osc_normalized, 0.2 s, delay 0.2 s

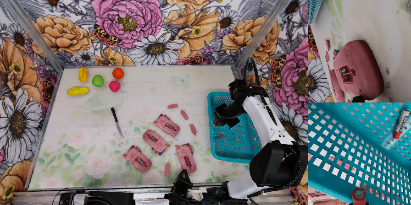R 303 -299 127, -4 22 -97, -86 -51 -8, 9. L 105 -143 33, 78 -34 -52, -45 28 -85, 0. Camera 31 6 843, 48 -2 -88, -3 -100 1

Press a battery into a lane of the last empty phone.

[-0.136, 0.126, 0.021, -0.013, 0.005, 0.198, 1.00, -0.007, 0.011, -0.050, 0.018, 0.003, -0.005, 1.00]
